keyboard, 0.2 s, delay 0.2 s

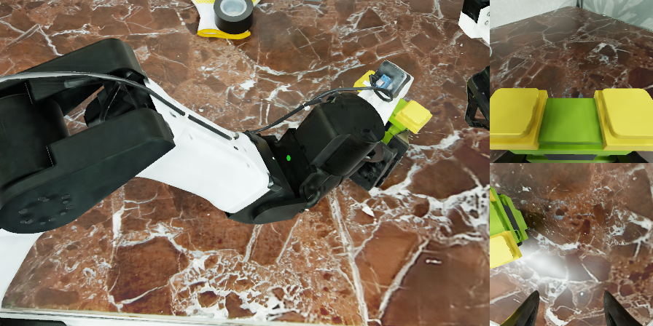R 293 591 387, -9 97 21, 89 -2 46, 66. L 172 659 407, 61 44 66, 73 2 -68, 63. Camera 711, 0 88 47, 100 0 0

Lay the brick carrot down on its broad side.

L> a14 f2 s8 k6 j6 x13
